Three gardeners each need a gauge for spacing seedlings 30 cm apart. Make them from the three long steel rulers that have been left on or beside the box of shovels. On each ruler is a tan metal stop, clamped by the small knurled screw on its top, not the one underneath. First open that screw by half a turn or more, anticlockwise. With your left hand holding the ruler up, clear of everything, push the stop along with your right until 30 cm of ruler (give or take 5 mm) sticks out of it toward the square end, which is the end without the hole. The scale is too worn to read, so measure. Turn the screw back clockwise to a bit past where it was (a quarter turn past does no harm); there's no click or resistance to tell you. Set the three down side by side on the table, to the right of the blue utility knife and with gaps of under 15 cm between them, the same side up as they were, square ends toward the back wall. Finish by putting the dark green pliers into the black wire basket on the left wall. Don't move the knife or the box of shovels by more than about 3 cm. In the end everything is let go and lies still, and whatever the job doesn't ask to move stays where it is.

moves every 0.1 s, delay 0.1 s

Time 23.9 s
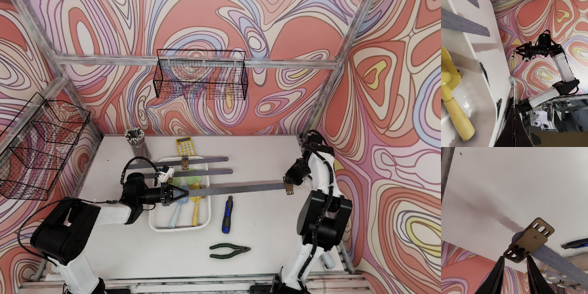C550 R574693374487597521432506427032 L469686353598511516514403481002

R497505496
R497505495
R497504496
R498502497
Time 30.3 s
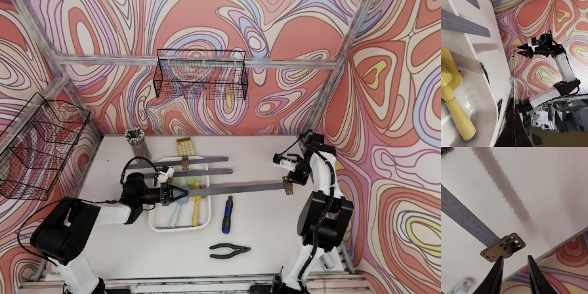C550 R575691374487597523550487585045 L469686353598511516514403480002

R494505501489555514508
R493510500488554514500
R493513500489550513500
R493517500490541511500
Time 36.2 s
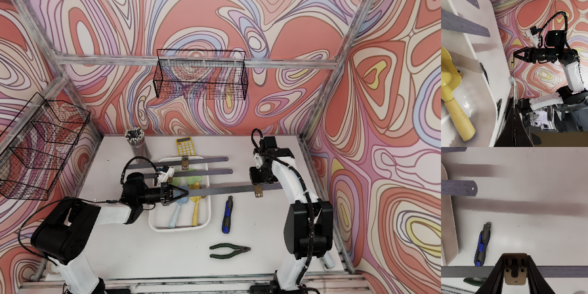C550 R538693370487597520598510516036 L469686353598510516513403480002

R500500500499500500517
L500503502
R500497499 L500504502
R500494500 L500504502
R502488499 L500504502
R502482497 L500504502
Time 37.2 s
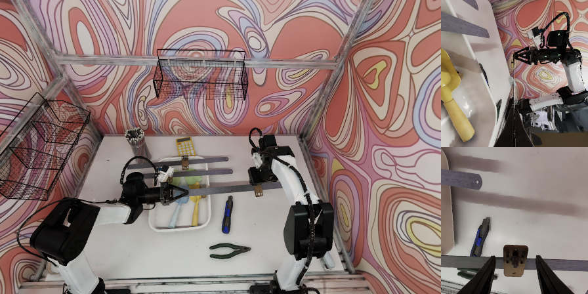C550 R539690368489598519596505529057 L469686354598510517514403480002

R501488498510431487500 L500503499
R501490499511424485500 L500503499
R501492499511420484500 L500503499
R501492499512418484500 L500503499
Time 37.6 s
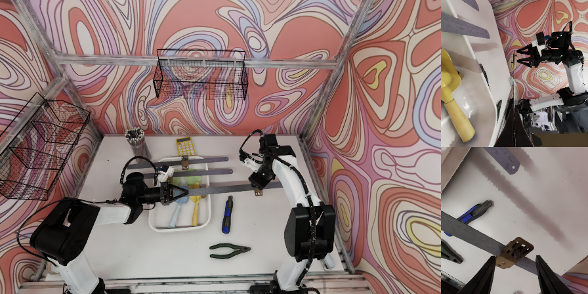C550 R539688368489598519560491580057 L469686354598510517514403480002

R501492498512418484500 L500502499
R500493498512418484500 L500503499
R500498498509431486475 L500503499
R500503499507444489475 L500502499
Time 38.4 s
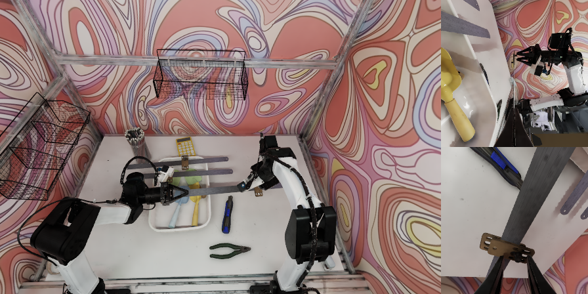C550 R539689367489597521448477582033 L469686354598510517514403480002

R500503503
R501502501
hold
hold
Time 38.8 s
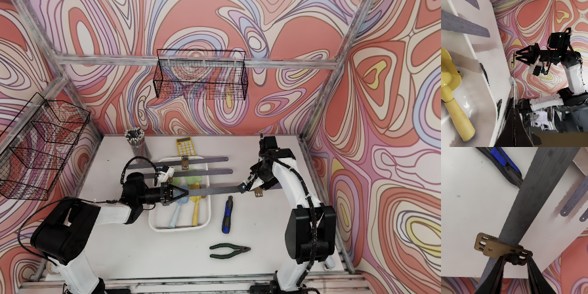C550 R539690368489597522446475580033 L469686354598510516514403480002

hold
hold
R502501498499501501467
R503501498499502501467
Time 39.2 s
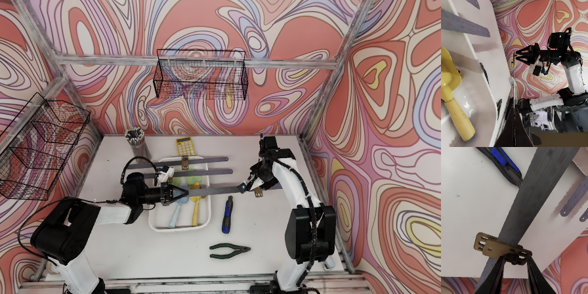C550 R539690368489597522446475580023 L469686353598511516514403481002

R502500498499501501487
R502500498499501501493
R502499499500501501493
R502500499499501501493
R501500499498511504493
R502499499497521506493
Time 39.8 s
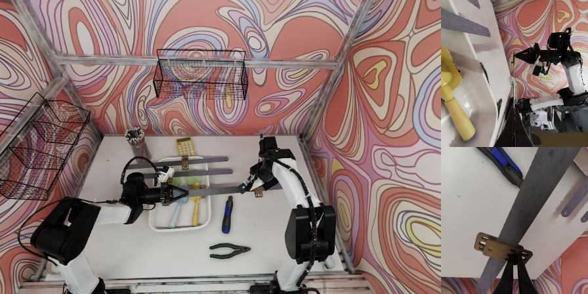C550 R539691368489597521446476581008 L469686353598511516514403481002

R501499499495543511493
R501499499493560514493
R500499499491574517493
R500498500490581519493
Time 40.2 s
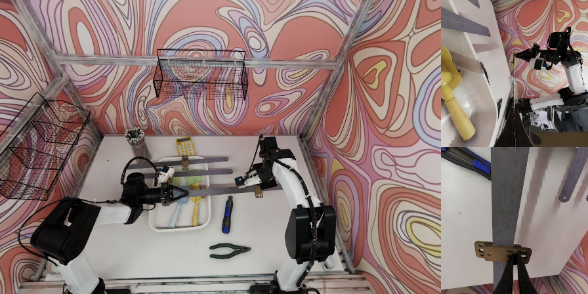C550 R539691367489597521481477596008 L469686353598511516514403481002

R501498500490585520493
R500498500490587520493
R500498501490588520493
R500498501490589520493
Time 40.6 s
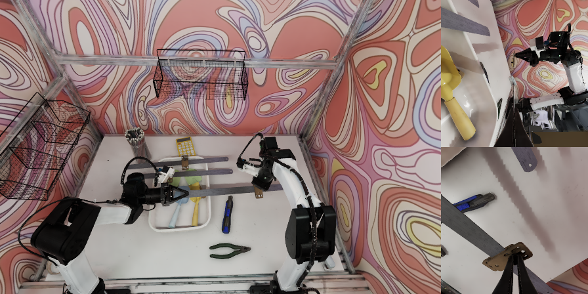C550 R539691367489597520558490581008 L469687353598511515514403480002

R500498502490589520493 L500499502
R500498502490589520493 L500499502
R500498502490589520493 L500498502
R499498502490589520493 L500499502
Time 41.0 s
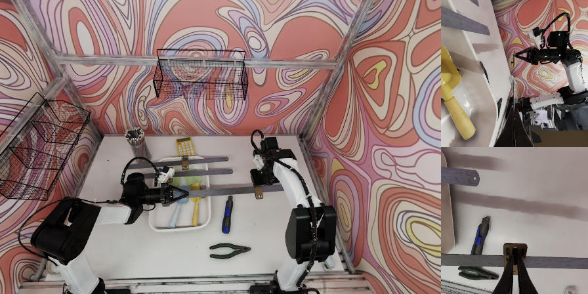C550 R539691367488597519599510511008 L469687353598511515514403480002

R499498502491579517493 L500498502
R499498502493569515493 L500498502
R500498502495548510493 L500498502
R500498502498530506493 L500498502
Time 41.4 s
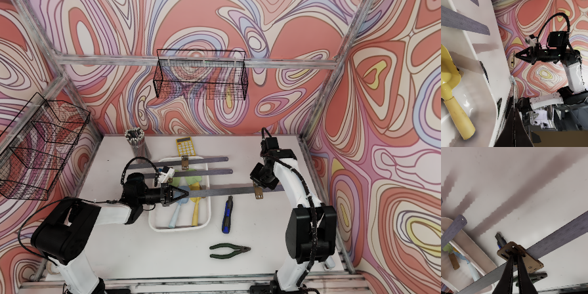C550 R540691366487597519578522441008 L469687353598511515513403481002

R500498502499517503493 L500499502
R499498502500509502493 L500499501
R499498502501505501493 L500498501
R499498502501503501493 L500499501
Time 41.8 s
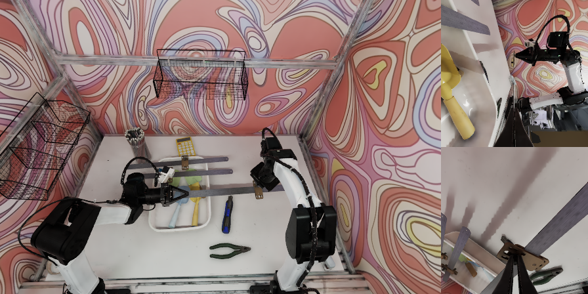C550 R540691366487597519565523428008 L469687353598511515513403481002

R500498502
R500498502 L500499501
R500498502
R499498502
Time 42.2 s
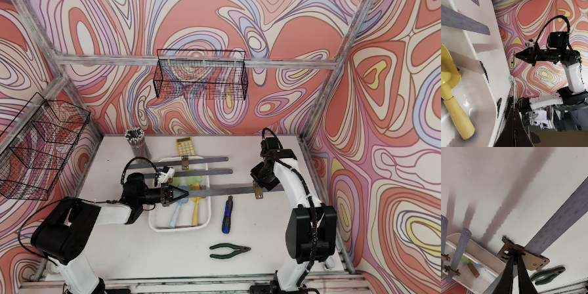C550 R540691367487597519563523426008 L469687353598511515513403481002

R500498502
R500499502
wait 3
R500499500499509502493
R500499500498519504493
R500499500495541509493
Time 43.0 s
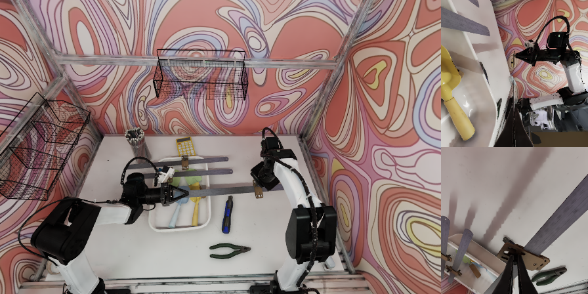C550 R540691367487597520560524424008 L469686353598510516513403481002

R500499500492559513493
R500499499491570515493
R500500499490575516493
R500500499492561514493
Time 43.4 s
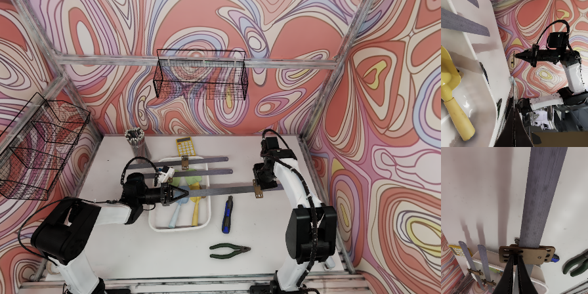C550 R540691367487597520512522403008 L469686353598510516513403480002

R500499499494547510493
R500500499496529506493
R500500499498517504493
R500500499499509502493
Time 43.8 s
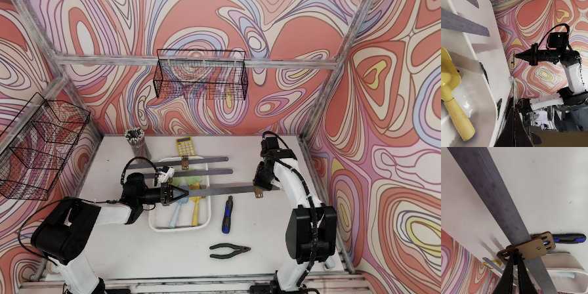C550 R540691367487597521468516407008 L469686353598510516513403480002

R500500499499505501493
hold
hold
hold
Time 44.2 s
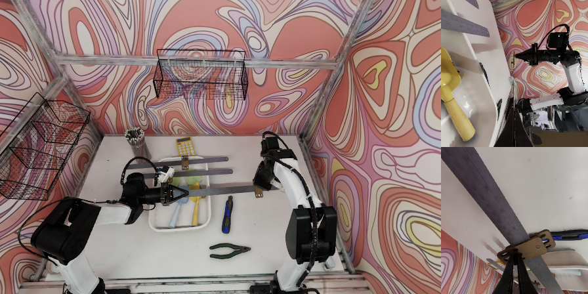C550 R540691367487597521463515408008 L469686353598510516513403480002

R500500499499500500514
R500500499500499500510
R501498499500499500507
R501497499 L501500498
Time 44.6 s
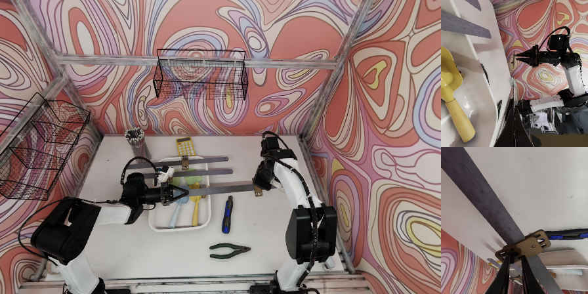C550 R540690368487597521462515409018 L469686354598511518514403481002

R501494497 L500500498
R501490496 L500500498
R501483495500494499535 L500499498
R502478494500490498535 L501499498
R499480494503472495519 L501498498
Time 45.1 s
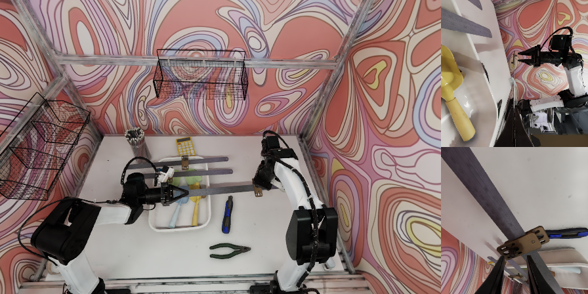C550 R540688367487597522463516408042 L469687354598511517514403482002

R497486492505456493500 L501498498
R494494491507438490500 L500498499
R492497492509426489500 L500498499
R491499493512418488500 L500498499
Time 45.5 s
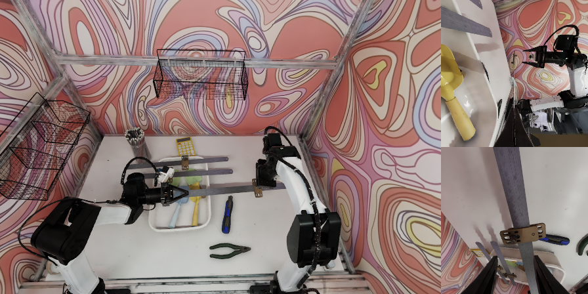C550 R538684366484596522503523403051 L469687353598511517514403482002

R490500494514414488500 L501498499
R489500494517413488500
R489501494518412488500
R489502493520412488500 L500498501
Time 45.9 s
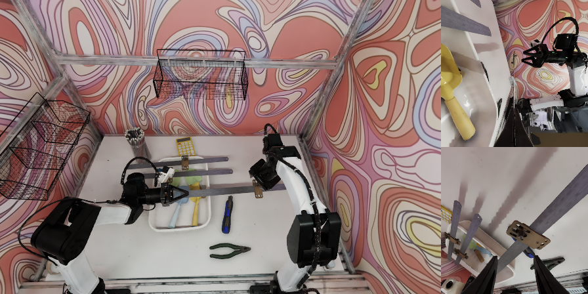C550 R536684365478596520573529438051 L469687353598511516514403482002

R489503493521412488500
R488503493522413489500
R487502495524413490500
R487501495526413491500
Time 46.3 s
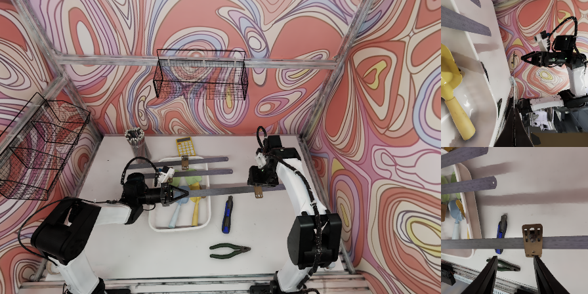C550 R534684363474595518596524516051 L469687353598511516514403482002

R486501495527413491500
R486501496529413492500
R485501497531414493500
R485504497528423494500
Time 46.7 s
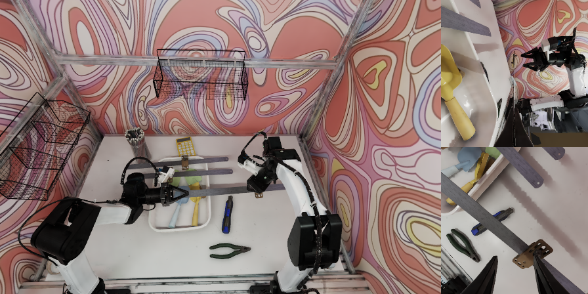C550 R531684361468593517554503584051 L469687353598511516514403481002

R486506498525433496500
R487511500517453498500
R488516502511469500500
R489519502506482501500
